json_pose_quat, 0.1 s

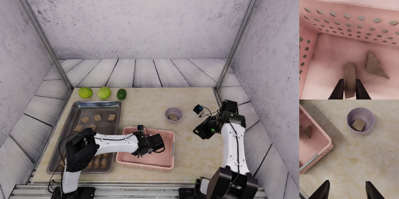R 266 -312 190, 43 37 -82, 64 -77 -1, 55. L 239 -9 40, 49 14 -86, 12 -99 -9, 15. Camera -166 -79 887, 67 2 -74, 1 -100 -2
{"right": {"position": [0.266, -0.312, 0.190], "rotation": [0.104, -0.898, -0.325, -0.279], "gripper": 0.055}, "left": {"position": [0.239, -0.009, 0.040], "rotation": [0.061, -0.964, -0.045, -0.256], "gripper": 0.015}}

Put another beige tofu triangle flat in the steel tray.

{"right": {"position": [0.266, -0.312, 0.191], "rotation": [0.104, -0.898, -0.324, -0.279]}, "left": {"position": [0.241, -0.014, 0.073], "rotation": [0.012, -0.955, -0.061, -0.291], "gripper": 0.013}}
